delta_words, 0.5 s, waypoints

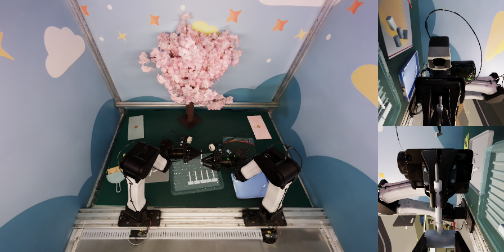R 78 747 365, -100 1 -1, 1 100 -3, 31. L 59 747 417, 100 0 1, 0 -100 2, 4. Camera 883, 0 77 63, 100 0 0

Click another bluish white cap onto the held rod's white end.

R right 82 down 2 near 1 tipnear 3 cw 1 tipright 6 open 16 L left 10 down 5 near 4 tipnear 1 cw 1 tipleft 7 close 3
